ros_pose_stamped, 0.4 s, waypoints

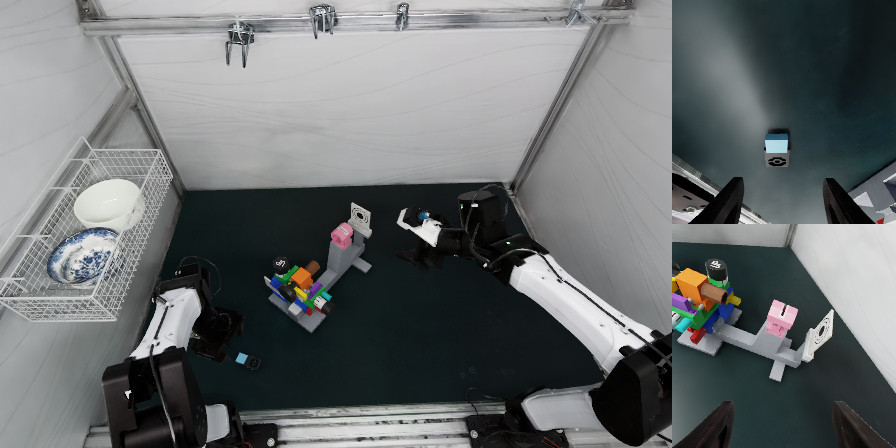R 345 -89 247, 49 70 -52, 87 -41 27, 71. L 189 317 64, -3 -20 -98, 94 -34 4, 60. Camera -129 82 875, 64 -2 -77, -4 -100 -1
right_pose: {position: {x: 0.3451, y: -0.0888, z: 0.2468}, orientation: {x: -0.698, y: -0.522, z: -0.466, w: 0.152}}
right_gripper: {position: 0.0706}
left_pose: {position: {x: 0.1892, y: 0.3169, z: 0.0643}, orientation: {x: 0.816, y: 0.569, z: -0.070, w: 0.075}}
left_gripper: {position: 0.0600}

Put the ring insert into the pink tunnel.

right_pose: {position: {x: 0.3450, y: -0.0888, z: 0.2467}, orientation: {x: -0.698, y: -0.522, z: -0.466, w: 0.152}}
right_gripper: {position: 0.0719}
left_pose: {position: {x: 0.1839, y: 0.3197, z: 0.0582}, orientation: {x: 0.813, y: 0.573, z: -0.085, w: 0.055}}
left_gripper: {position: 0.0590}
